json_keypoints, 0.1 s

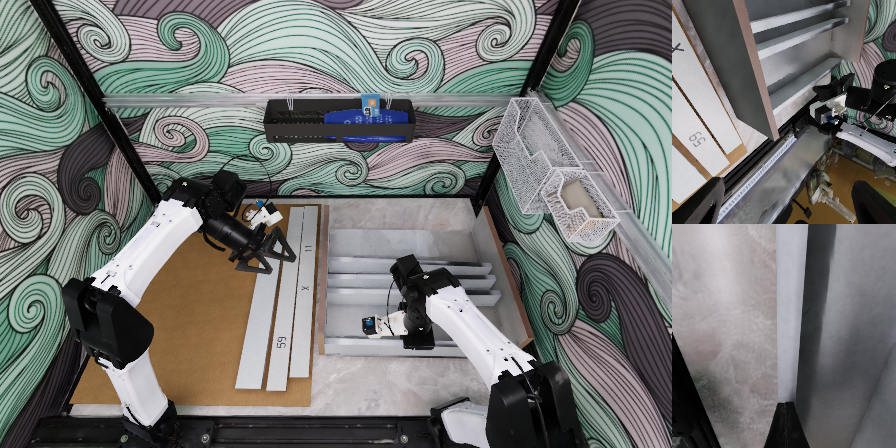R 189 -240 105, 2 0 -100, 100 -1 2, 0. L 294 58 266, -18 -73 -66, -19 -64 75, 93. Camera -127 -75 895, 65 1 -76, 0 -100 -1
{"right": {"points": [187.0, -239.1, 225.4, 179.0, -239.5, 105.2, 199.0, -239.7, 105.6]}, "left": {"points": [315.9, 144.9, 345.1, 283.5, 22.0, 307.7, 304.5, 93.7, 223.4]}}

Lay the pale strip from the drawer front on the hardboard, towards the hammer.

{"right": {"points": [186.5, -239.1, 210.9, 178.1, -238.7, 90.8, 198.1, -239.0, 91.1]}, "left": {"points": [315.9, 144.9, 345.2, 283.3, 21.7, 308.1, 304.4, 93.7, 223.3]}}
